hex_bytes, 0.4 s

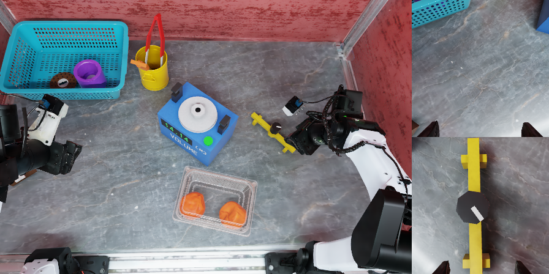R 297 767 343, -33 87 37, 72 -2 70, 46. L -282 638 247, 18 83 53, 95 0 -33, 62. Camera 851, 5 92 39, 100 -6 0

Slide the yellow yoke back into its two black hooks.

7FA7F98017FC8167FA7DB8008008008008008004CE
